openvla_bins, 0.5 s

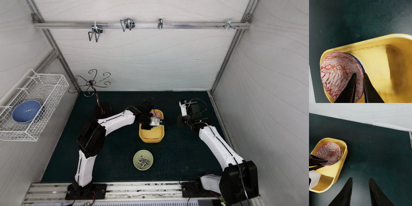R 166 90 856, -17 -4 98, 97 -18 17, 37. L -11 146 941, 42 38 82, -16 92 -35, 13. Camera 883, 1 -65 -76

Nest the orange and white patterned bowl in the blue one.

128 128 128 128 128 128 102 121 105 95 128 127 128 105
